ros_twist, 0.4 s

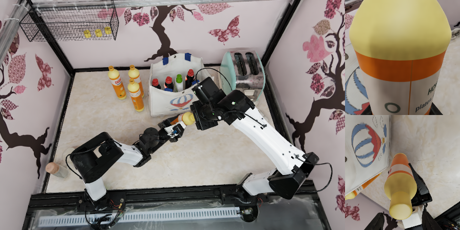R 246 -100 273, 36 30 -88, -86 -27 -44, 46. L 299 -51 150, 66 -74 -7, -67 -55 -50, 46. Camera -136 -8 962, 50 -1 -87, -4 -100 -2

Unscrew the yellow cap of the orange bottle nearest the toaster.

right_twist: {linear: {x: 0.005, y: 0.004, z: -0.010}, angular: {x: 0.00, y: 0.00, z: 0.00}}
right_gripper: {position: 0.040}
left_twist: {linear: {x: -0.001, y: 0.000, z: 0.004}, angular: {x: -0.01, y: -0.01, z: 0.01}}
left_gripper: {position: 0.002}
